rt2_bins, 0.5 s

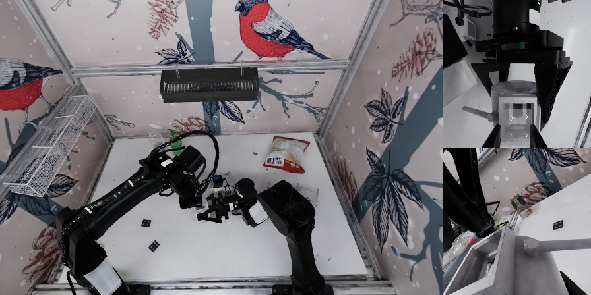R 254 35 125, -26 96 0, 78 21 -59, 78. L 259 40 195, 6 -28 -96, -97 -23 1, 27. Camera -97 -62 895, 65 2 -76, 0 -100 -3

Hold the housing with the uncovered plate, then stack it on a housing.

0 128 128 128 128 128 128 79 128 128 127 128 128 128 194
